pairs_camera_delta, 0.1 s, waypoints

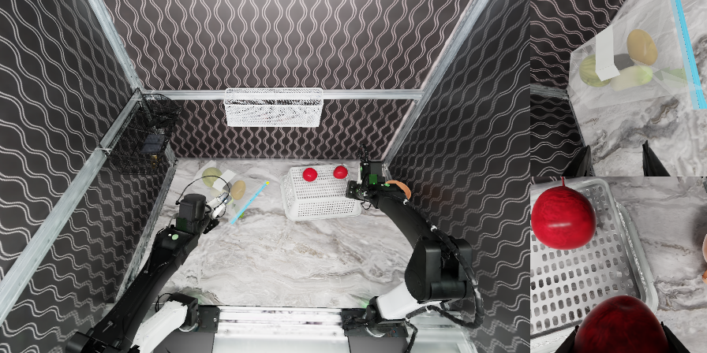R 364 57 881, 14 3 99, 98 16 -14, 57. L -199 109 778, 2 -24 97, 63 76 18, 40. Camera 884, -1 -64 -77

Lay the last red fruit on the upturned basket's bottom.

R: position x=-60 y=-41 z=+4 rotation rx=-0.1 ry=-1.7 rz=-3.1 grip=-5 | L: position x=+0 y=+0 z=+0 rotation rx=-0.5 ry=+0.3 rz=-0.7
